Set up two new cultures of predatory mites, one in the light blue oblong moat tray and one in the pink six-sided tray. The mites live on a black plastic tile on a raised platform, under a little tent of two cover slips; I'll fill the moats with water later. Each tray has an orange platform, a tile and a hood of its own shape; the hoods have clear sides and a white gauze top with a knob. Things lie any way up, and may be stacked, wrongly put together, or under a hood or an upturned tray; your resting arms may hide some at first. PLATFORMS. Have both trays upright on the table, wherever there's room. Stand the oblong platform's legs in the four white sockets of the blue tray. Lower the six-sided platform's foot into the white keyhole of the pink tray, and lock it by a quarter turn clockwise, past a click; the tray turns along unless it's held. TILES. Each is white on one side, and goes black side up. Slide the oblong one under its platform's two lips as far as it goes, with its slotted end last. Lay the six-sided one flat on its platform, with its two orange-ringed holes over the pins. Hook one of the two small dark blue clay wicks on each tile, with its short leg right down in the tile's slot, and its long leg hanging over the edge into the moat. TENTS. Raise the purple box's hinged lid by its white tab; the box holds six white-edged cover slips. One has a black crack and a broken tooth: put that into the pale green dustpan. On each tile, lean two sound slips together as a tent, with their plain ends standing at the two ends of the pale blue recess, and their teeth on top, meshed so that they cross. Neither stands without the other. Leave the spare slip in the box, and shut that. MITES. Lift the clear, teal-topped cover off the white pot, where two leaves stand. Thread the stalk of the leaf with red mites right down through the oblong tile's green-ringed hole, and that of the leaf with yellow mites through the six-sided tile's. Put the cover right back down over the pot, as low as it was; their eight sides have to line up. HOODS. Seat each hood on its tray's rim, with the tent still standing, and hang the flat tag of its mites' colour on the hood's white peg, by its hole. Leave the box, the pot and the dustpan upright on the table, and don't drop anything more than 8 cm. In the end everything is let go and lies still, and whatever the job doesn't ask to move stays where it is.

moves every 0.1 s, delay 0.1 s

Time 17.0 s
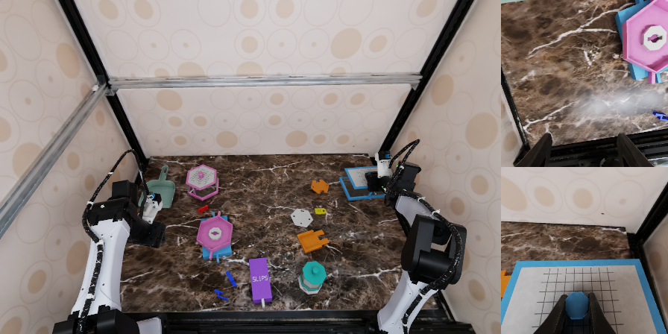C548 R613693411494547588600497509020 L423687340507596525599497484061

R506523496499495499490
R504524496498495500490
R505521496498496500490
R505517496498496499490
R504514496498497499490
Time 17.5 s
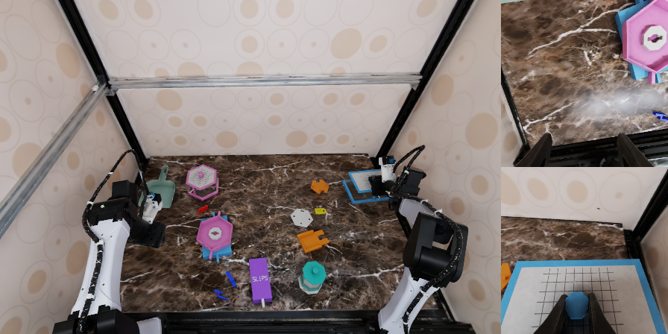C548 R618698410492546588599497510020 L423687340507596525599497484061

R503515496498497499490
R502516496498497500490
R502517496498497500490
R501516495498497500490
R500514496497497500490
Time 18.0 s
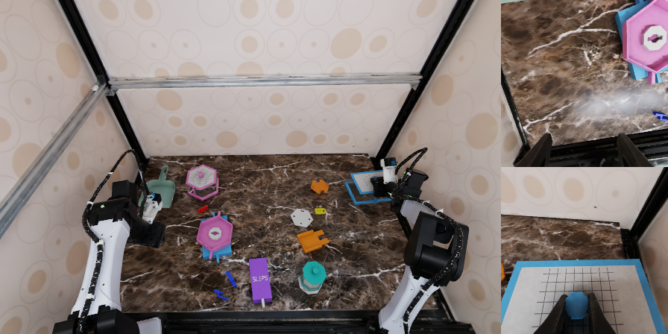C548 R620700410493546589599496510020 L423687340507596525599497484061

R498511496497497500490
R497510497498497500490
R497510497498497500490
R497510497498497500490
R498509496498497500490
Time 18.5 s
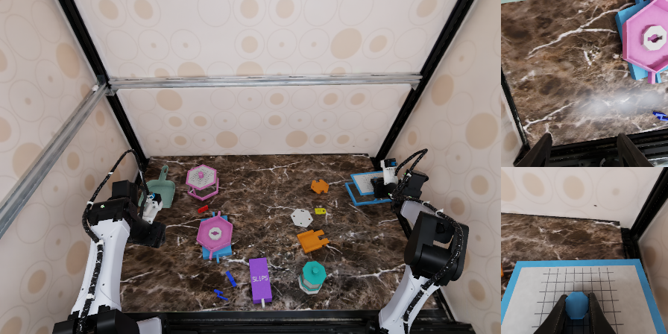C548 R620701410492546589599496511020 L423687340507596525599497484061

R499508497
R499505497
R499503498
R499502498
R499502499
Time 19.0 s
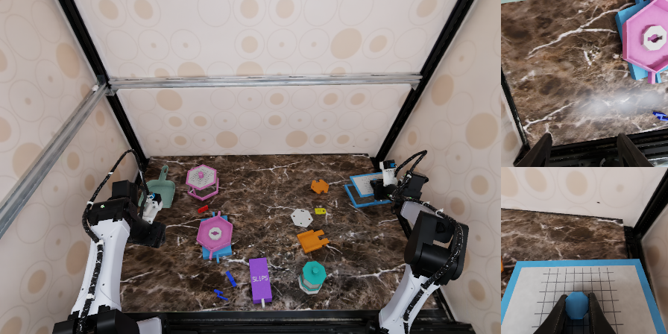C548 R620703409490546588599496514020 L423687340507596525599497484061

R499502499
R499502499
R499502499
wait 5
R500503500
R501507500
R501510500
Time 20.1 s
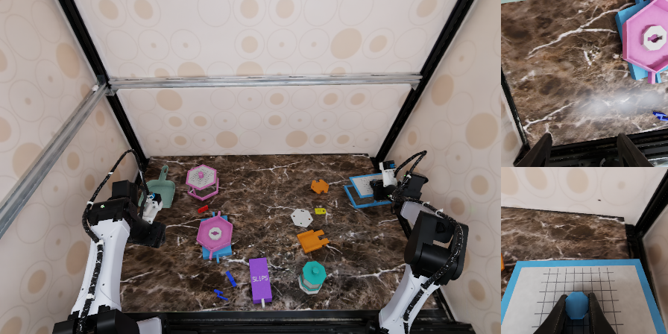C548 R620704408490547587599496514020 L423687340507596525599497484061

R501510502
R501507503
R502504505
R502501505503501499490
R502503505
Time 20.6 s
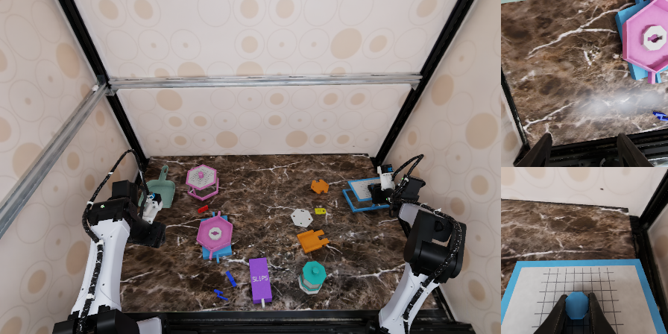C548 R619708408489549586599497514020 L423687340507596525599497484061

R502502504
R503502503
R502502502
R502502502
R501502502
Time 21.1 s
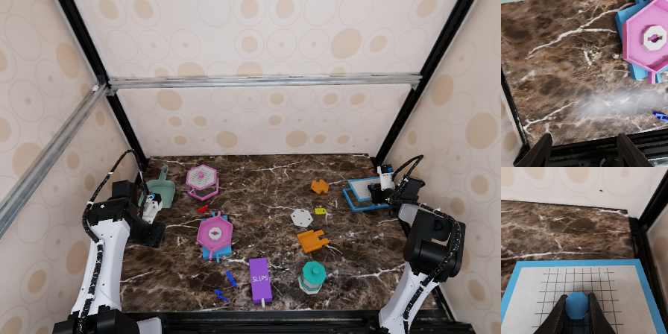C548 R619709408489548587599497514020 L423687340507596525599497484061

R502501501
R502501501
R502501500
hold
hold
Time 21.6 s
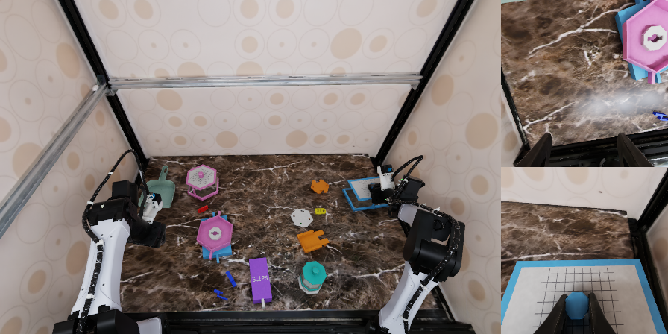C548 R620709409490547588599497514020 L423687340507596525599497484061

hold
R501501500500500500514
R501501500500500500512
R500501500500500500510
R499504498
R499506497
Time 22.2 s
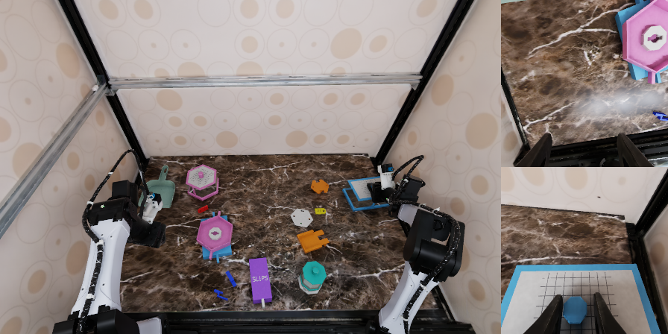C548 R620708409490545589599495514031 L423687340507596525599497484061

R499506497497500501500
R499506497497500501500
R499506497497500501500
R499505497
R499504498
R499503499
hold
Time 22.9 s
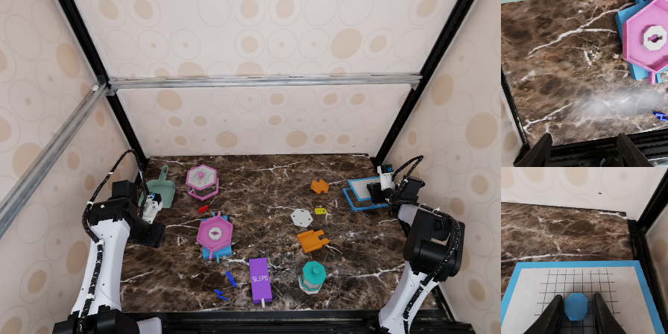C548 R620709409490547588599496514031 L423687340507596525599497484061

hold
hold
hold
R501496501 L512509501500499500466
R502493501501500499500 L525518502500499500466
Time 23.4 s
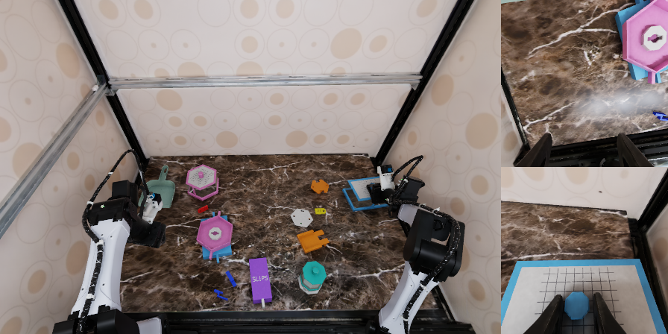C548 R620709409490547587599497514031 L423688340507596526599497484053

R502492502 L526519501500498500482
R502489500 L528519502501496500500
R503486499 L527518504503494500500
R503483497503500499500 L530522504503494500500
R504477491 L532523504503493500500
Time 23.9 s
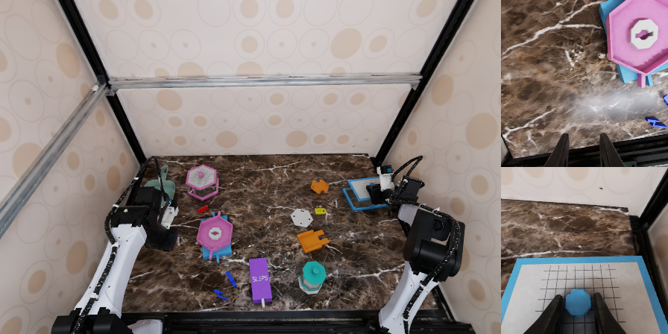C548 R619710408489549587599497514031 L435696340508597523598496483027

R504472484502500499500 L532523506504492500500
R504467480 L531522507504492500500
R498465479501499499500 L531523507504492499500
R491468478501498499500 L531524508503491499500
R487475477499497500500 L531526507502492500500
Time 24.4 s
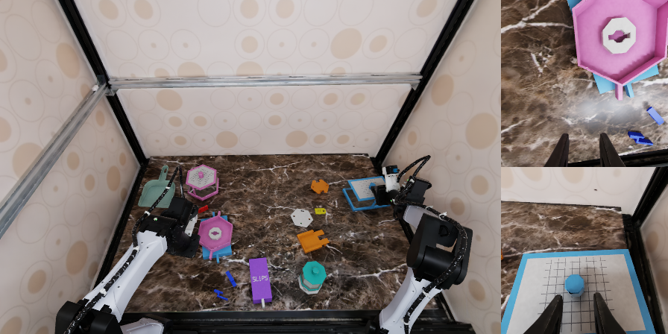C548 R621704403491550586599498511031 L449706339508597524599496485027

R486480478498497500500 L532527507502492500500
R486482481498497500500 L532528506502492500500
R488484485499497499500 L526523506503492500500
R487483482499497499500 L515514505503493500500
R486482479498497499500 L505506505503494500500
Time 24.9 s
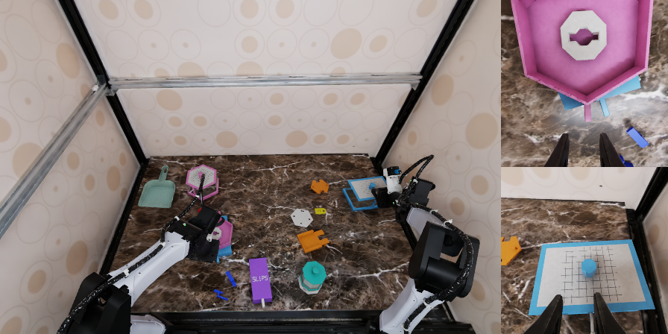C548 R618701396490554584599500512031 L462716340507597525599496489027

R484481476498497499500 L500503503502495501500
R483479477498497499500 L499503501501497501500
R483482478498497499500 L499503499
R483485479497497500500 L499504499
R484487478496498500500 L499504498
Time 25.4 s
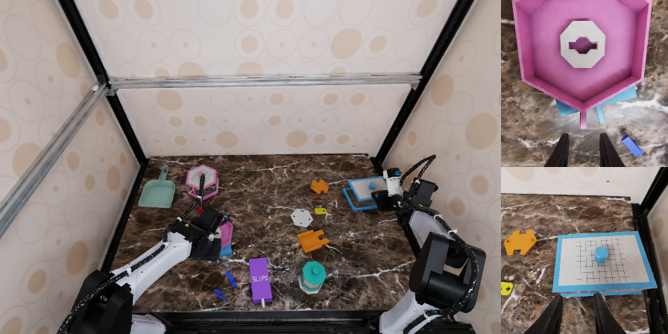C548 R614696389488557581599502513031 L463716341507596527600495493027

R484487478496498499500 L499503498
R483486476496498499500 L499502499
R482485475496498499500
R483486474496498500500
R484487474496498500500
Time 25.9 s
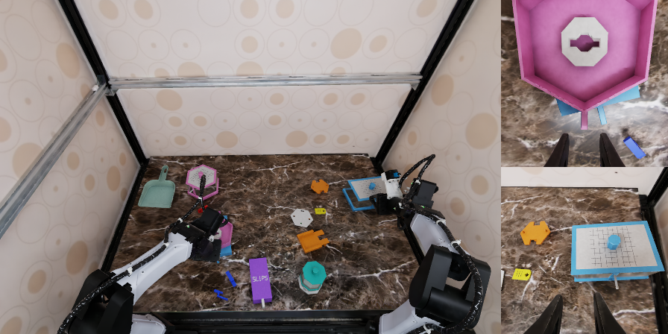C548 R609693382487561578599504513031 L462717341505596527600496494027

R485489476495498500500
R485491477495498500500
R484490477495498500500
R484488475496498500500
R483487473496498500500
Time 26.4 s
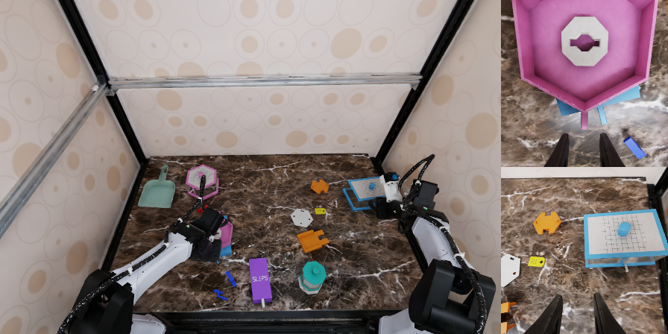C548 R604690375485566574599506514031 L462717341505596527600496494027

R483488472495498500500
R483490473495498500500
R484492474494498501500
R485492476495499501500
R485492476495499501500
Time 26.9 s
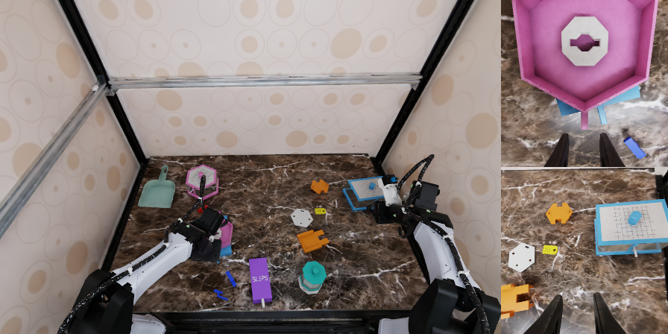C548 R599686367484570569599508515031 L462717341505596527600496494027

R486490478496499500500
R488490480496499500500
R490491482497500501500
R491491485
R492489487499500500500
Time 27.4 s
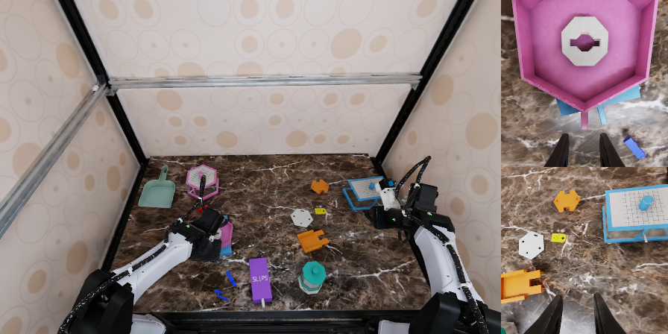C548 R595685361483574565598509515031 L462717341505596527600496494027

R491489488
R492490488499499500500
R493490490
R494490492
R495490495
